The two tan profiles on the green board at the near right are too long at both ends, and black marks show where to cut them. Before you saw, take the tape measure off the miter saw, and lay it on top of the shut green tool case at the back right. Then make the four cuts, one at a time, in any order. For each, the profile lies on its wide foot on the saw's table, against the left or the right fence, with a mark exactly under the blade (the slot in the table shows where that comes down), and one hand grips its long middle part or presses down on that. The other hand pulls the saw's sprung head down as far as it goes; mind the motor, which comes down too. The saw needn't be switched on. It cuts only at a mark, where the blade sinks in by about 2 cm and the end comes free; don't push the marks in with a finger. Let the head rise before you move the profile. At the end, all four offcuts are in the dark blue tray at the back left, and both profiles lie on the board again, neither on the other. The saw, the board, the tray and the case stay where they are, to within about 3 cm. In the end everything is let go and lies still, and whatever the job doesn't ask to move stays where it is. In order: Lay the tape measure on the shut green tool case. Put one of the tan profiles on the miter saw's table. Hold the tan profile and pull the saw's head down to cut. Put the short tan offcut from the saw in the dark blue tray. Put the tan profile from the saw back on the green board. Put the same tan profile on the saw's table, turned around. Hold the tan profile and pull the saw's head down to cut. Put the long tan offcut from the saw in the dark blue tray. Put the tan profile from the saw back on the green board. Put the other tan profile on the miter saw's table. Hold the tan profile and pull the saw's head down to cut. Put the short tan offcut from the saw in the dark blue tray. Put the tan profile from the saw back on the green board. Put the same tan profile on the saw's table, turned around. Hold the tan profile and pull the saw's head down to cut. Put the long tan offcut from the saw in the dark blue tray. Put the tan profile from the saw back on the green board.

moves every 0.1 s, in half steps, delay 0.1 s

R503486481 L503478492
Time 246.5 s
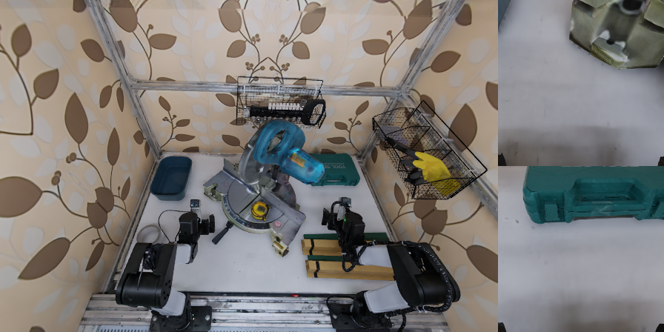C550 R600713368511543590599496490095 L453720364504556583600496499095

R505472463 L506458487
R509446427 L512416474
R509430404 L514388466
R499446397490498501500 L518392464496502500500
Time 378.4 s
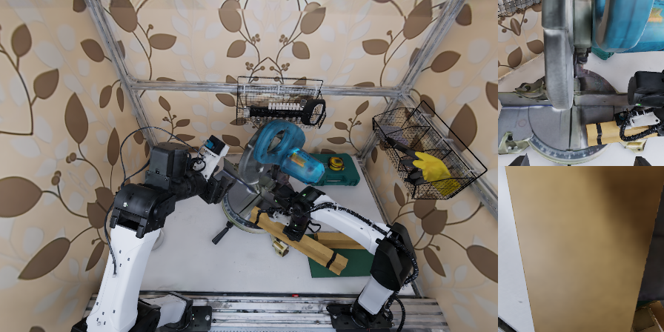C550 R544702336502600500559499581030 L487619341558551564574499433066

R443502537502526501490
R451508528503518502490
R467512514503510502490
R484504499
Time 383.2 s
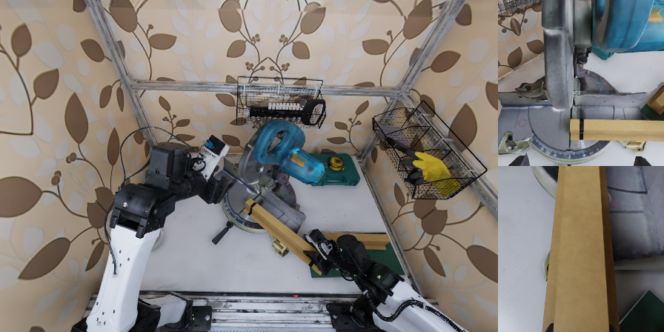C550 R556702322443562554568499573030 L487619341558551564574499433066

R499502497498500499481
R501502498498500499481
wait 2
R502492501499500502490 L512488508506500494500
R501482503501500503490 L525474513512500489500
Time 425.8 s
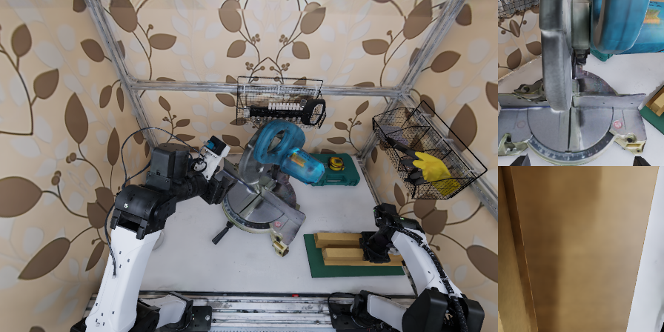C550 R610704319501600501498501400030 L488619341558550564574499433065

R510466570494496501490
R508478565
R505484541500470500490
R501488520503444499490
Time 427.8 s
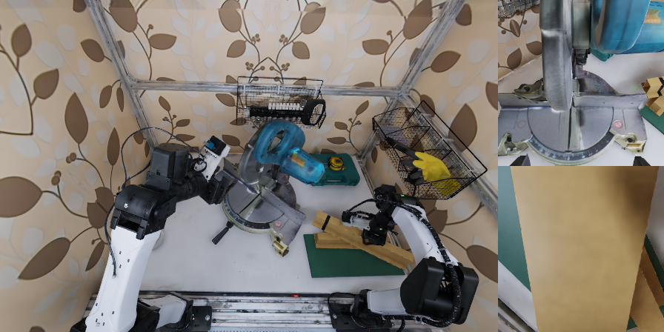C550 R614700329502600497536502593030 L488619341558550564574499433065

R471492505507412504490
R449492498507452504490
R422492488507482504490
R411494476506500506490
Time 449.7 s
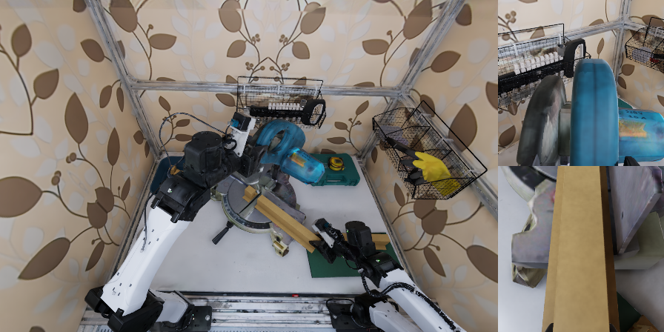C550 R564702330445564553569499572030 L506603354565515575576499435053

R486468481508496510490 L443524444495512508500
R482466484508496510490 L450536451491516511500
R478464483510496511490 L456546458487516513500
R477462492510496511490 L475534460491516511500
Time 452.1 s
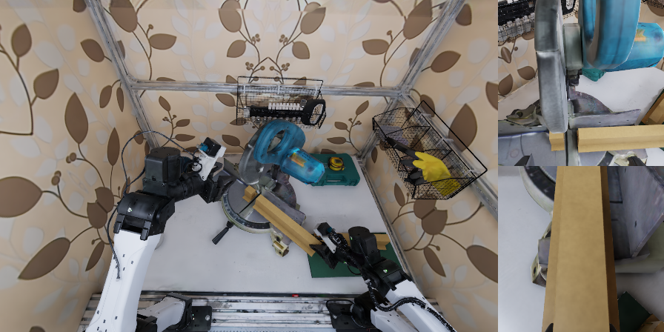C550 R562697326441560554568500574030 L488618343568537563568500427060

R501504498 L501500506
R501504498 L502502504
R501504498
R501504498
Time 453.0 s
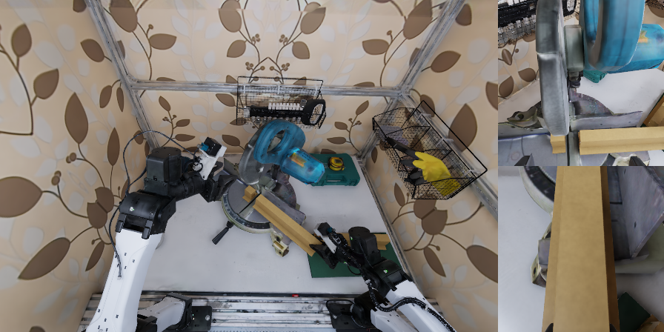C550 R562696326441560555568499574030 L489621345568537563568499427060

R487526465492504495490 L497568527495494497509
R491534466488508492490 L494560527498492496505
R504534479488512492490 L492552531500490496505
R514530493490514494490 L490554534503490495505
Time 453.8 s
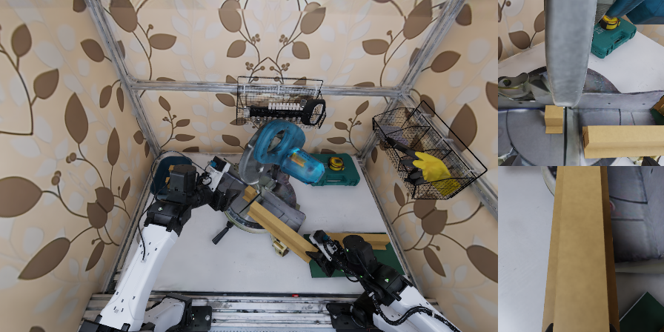C550 R557697320440560553566499575030 L489649353566544561571490430077

R510518499494506494490 L490558541500488496506
R507512500496504495490 L491562544499488494506
R504506500 L491566544498488496500
L490568546498488496506
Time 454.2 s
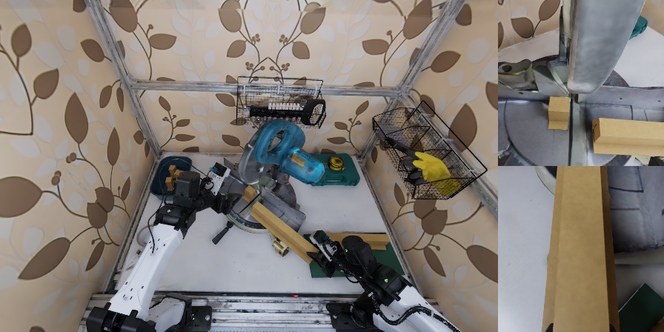C550 R559699320443562554568499573030 L489663358564546562574486434084

L491566544498488496506
L491560544499488497500
L490540534502490497500
L489530531502490497505
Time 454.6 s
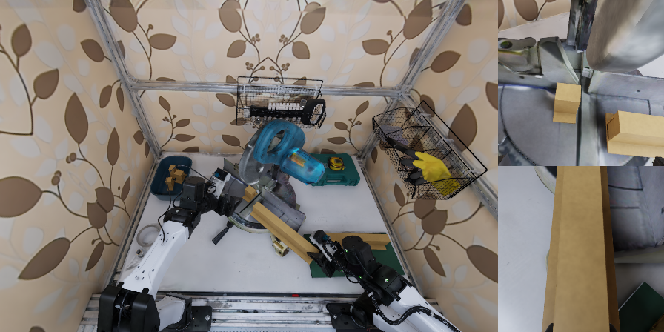C550 R559699320443563554568499573030 L488675362562548562576483437089

L492524528504490498505
L493526526501492498500
L492530523498492499500
L493524519498494499500
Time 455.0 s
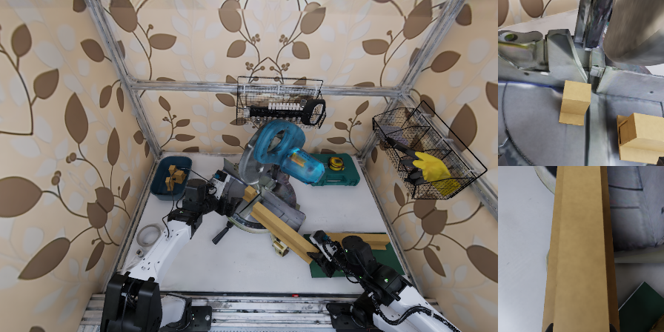C550 R559699320443563554568499573030 L488679365561547563577482439094

L491520518500494500500
L490518515500494500500
L490518515498494499500
L491520513497494501500
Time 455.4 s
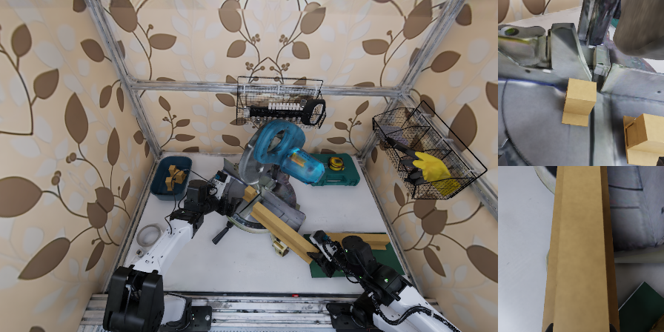C550 R559699320443563554568499573030 L488682366561547564577482439094

L491518513497494501500
L491514511497494501500
L490510508497494501500
L491508506
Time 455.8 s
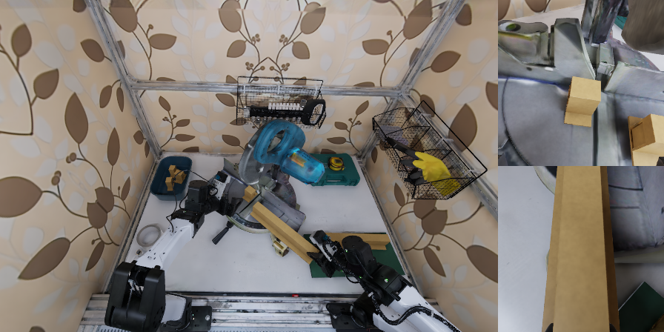C550 R559699320443563554568499573030 L488684367561547564578481440094

L491508506
L491508506
L492508505
L492506505
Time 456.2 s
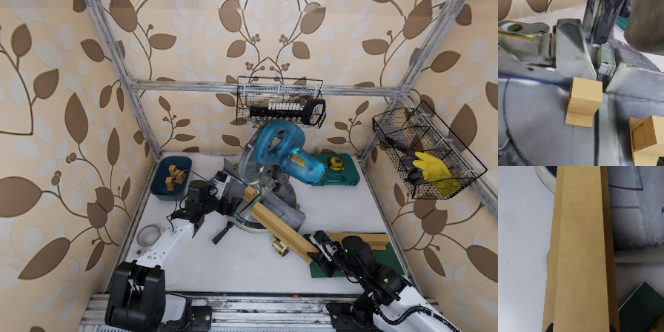C550 R559699320443563554568499573030 L488684368560547564578481441094

L494504501
L497502501
hold
hold
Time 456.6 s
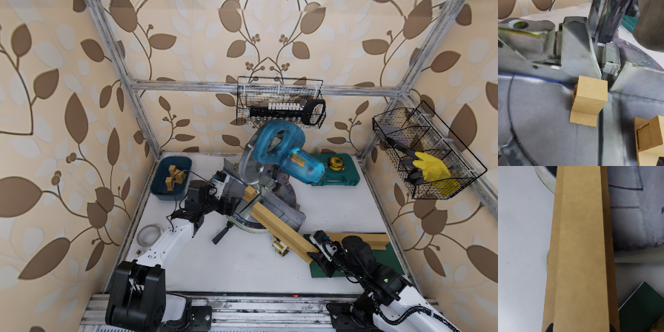C550 R559699320443563554568499573030 L487684368559548565579481442094

hold
R500504500
R500508500
R498518499
R498526499
R497520501500500500535
R497504505503500502535
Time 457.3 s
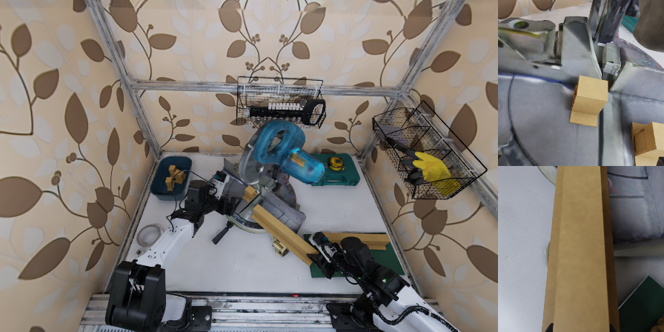C550 R559702320443563553568499573038 L487684368559548565579481442094

R502508501500502500526
R507522493493502496500
R509528489490502494500
R511532486488502492500
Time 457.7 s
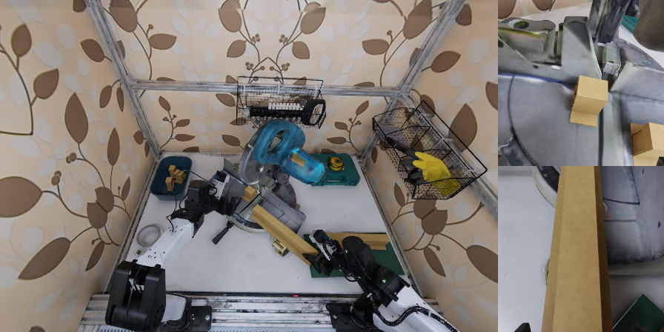C550 R557699322441558556568498573064 L487685368559548565579481442094

R511532486488502492500 L511518512
R510532488488502492500 L525534523
R509526489490502494500 L538550536
R506516494493502496500 L549552546
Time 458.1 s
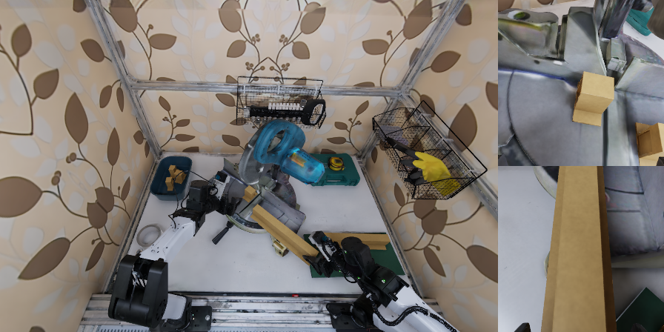C550 R558702321442561554568499573064 L489691371558551563580480443094

R504508498 L553546551509500497500
R503504499 L540518542514498497500
R497500505496500495500 L541506548515498495500
R494498510492500490500 L547502556517498496500
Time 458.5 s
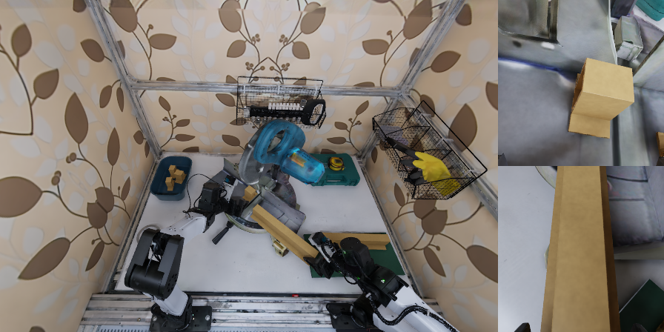C550 R559703320444564553568500573064 L494701375558552562580479443094

R491494511492500490500 L550504556514500497500
R482478521489500484500 L549502557514500497500
R473470530484500478500 L545490555515500495500
R467470536476500470500 L538490548512498496500
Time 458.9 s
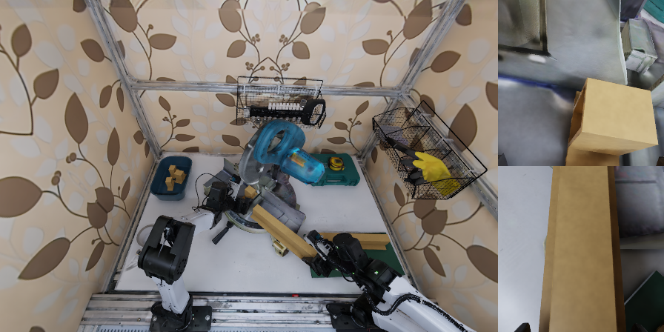C550 R557704321450574545567500574064 L501706382558551563580480443094

R470478535474502467500 L532492535509500497500
R476484530472502466500 L523492520506500499460
R477484528473502464500 L516492512504500498460
R474490529470502462500 L513490509503500499460
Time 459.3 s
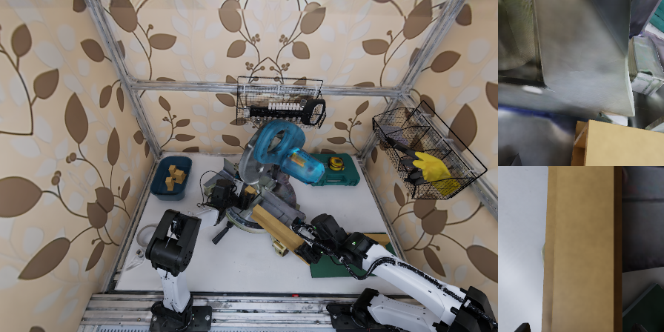C550 R550703328465588531567500574064 L503707386558550564580481443054

R474496526468502461500 L512486510504500498460
R472502529467502460500 L513486509506500499462
R468506532465502458500 L513488506504502498470
R463510536465502458500 L512488508503502499470
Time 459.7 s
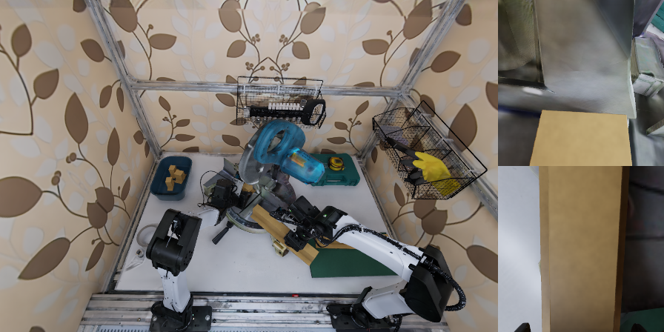C550 R542703335483597516567500574064 L504707386558549565580481443038

R460512536462502459500 L510488506504502498470
R482508517473500468500 L508488505
R505500496481500478500 L491476503
R524494477488500485500 L471462501
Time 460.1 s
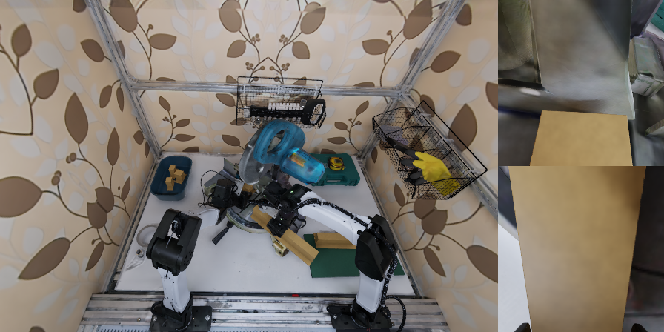C550 R535706342497600504568500574064 L504707386558550565580481443038

R516488482494500491500 L449446498
R508488491 L431432493
R503488495 L420420491507502500490
R502490497 L445436489507504500490
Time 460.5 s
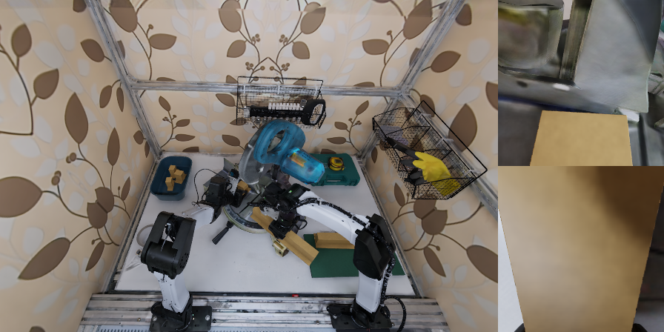C550 R537706340500600501568499574064 L494701387557549566581480445038

R501492498 L448448493504508500490
R501496498 L442458501504510500490
L424454511504508500490
L441454507507506500490
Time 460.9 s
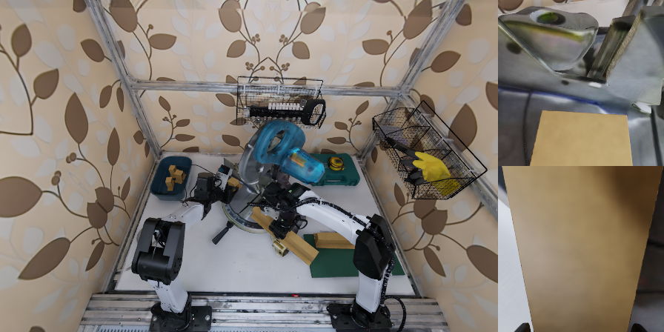C550 R537705340501600500568499574064 L484697388556550566581479446038

L448456507507508500490
L447462509506510499490
L432458518506510499490
L443468515506508499490
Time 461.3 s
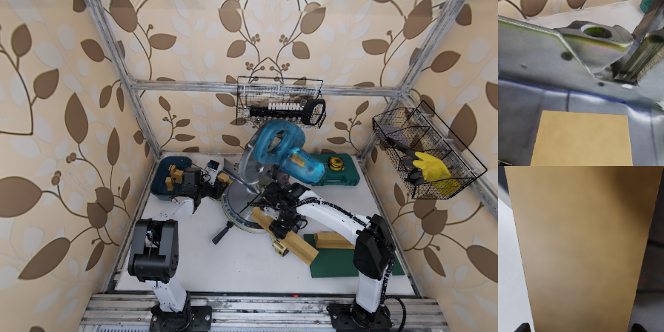C550 R537705340501600500568499574064 L474692392556549567581480446038

L443486511499506502490
L445500505493506503490
L430496512492504505490
L441494507496504502490
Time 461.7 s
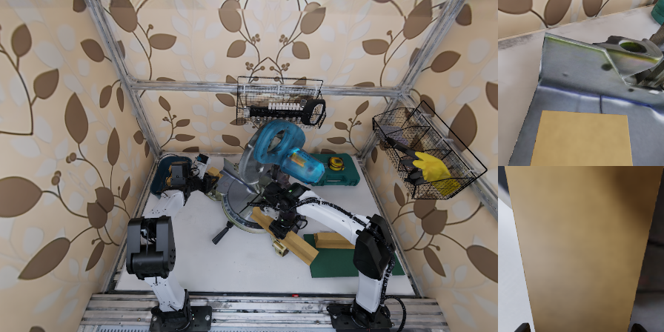C550 R537705340501600500568499574064 L464690396555550567582481447038

L438500503491500506490
L439508499487498509490
L424508504484494511490
L407512500480486516490
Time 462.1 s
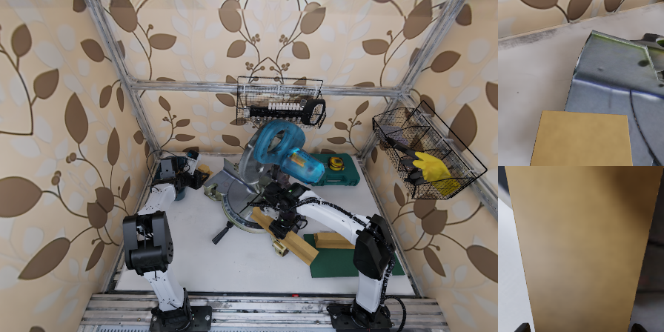C550 R537705340501600500568499574064 L453689398551555567585482450038

L402520497474482522490
L421524490474484519490
L422530488470482521490
L415536484466478523490
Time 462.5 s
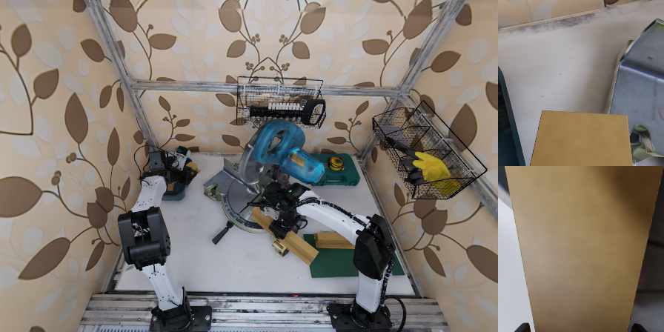C550 R537705340501600500568499574064 L440690400539565565591485461038

L433530483474482519490
L431528482474482519490
L436526481475482517490
L435522487476482518490
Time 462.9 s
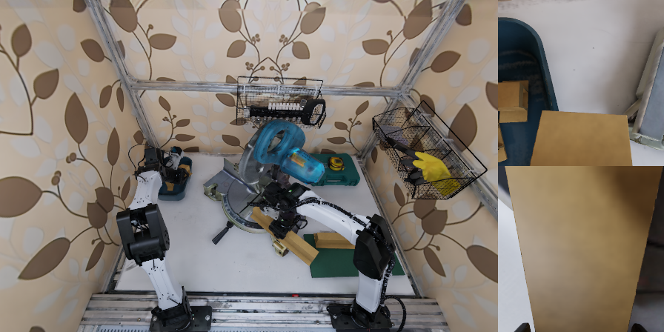C550 R537705340501600501568499574064 L430693400526576560595490471038

L450520485481486514490
L457518482482488513490
L460516484484490511490
L460512489485490509490
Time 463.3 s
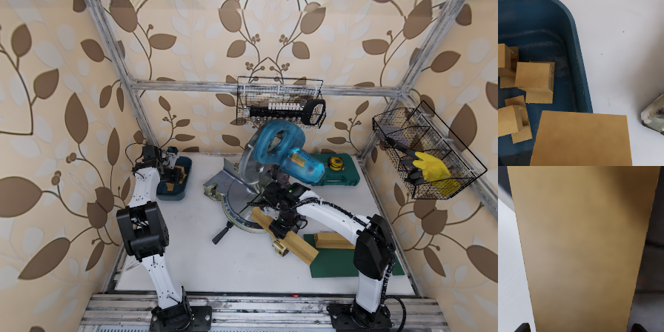C550 R537705340501600501568499574064 L425695400517582555597495478038

L463512488487490509490
L466512486488492507490
L469512485488492507490
L469508489490492505490
